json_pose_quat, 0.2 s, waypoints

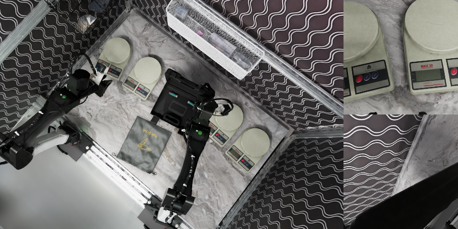R 570 -79 198, 73 38 -57, -51 -25 -82, 82. L 336 321 152, 70 1 -71, 1 -100 0, 35. Camera 309 -103 1096, 10 8 -99, 64 -77 0
{"right": {"position": [0.570, -0.079, 0.198], "rotation": [0.398, -0.753, 0.466, -0.240], "gripper": 0.082}, "left": {"position": [0.336, 0.321, 0.152], "rotation": [0.002, -0.925, -0.005, -0.379], "gripper": 0.035}}

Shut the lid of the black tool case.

{"right": {"position": [0.541, -0.088, 0.186], "rotation": [0.365, -0.761, 0.486, -0.228]}, "left": {"position": [0.336, 0.321, 0.153]}}
